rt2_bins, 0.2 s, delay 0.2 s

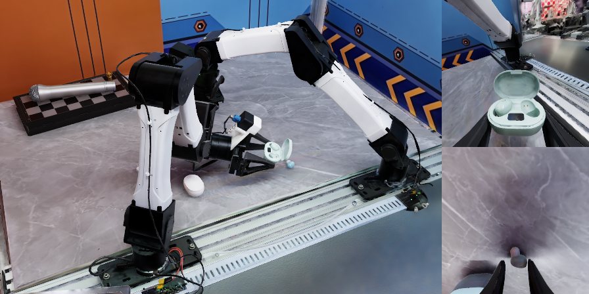R 416 19 27, 27 -1 -96, -5 -100 -1, 27. L 133 -36 77, -46 -87 -15, -86 48 -16, 58. Camera -623 446 790, 71 -34 -61, -42 -91 0

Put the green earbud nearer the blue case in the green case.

0 128 128 128 128 128 128 177 128 128 128 128 128 128 126
